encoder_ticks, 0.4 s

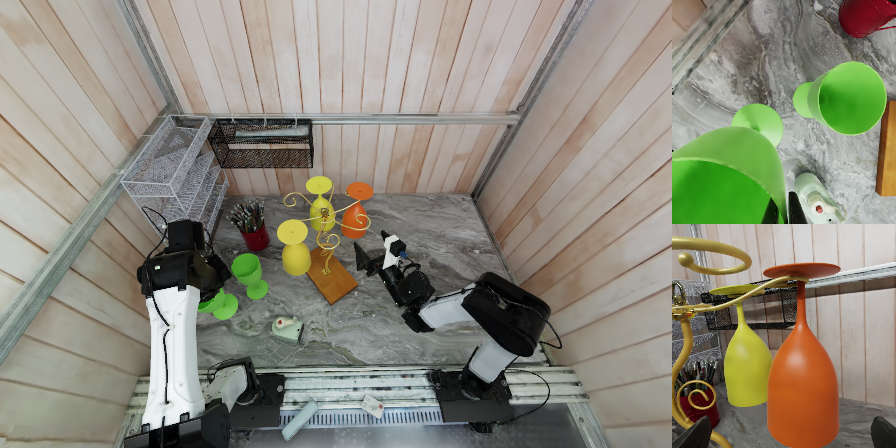R joints 45 97 28 84 17 1, 334 -40 242, 86 44 24, 48 -87 -11, 91. L joints 13 60 76 -82 -3 -27, 199 362 262, 37 15 -92, 63 -77 13, 4. Camera -124 66 882, 63 -1 -78, -2 -100 0
2563,3154,2368,3008,2242,2064,91,2195,2734,2914,1112,2010,1736,4

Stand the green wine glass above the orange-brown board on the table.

2563,3155,2368,3008,2242,2064,92,2150,2822,2816,1159,1952,1672,0
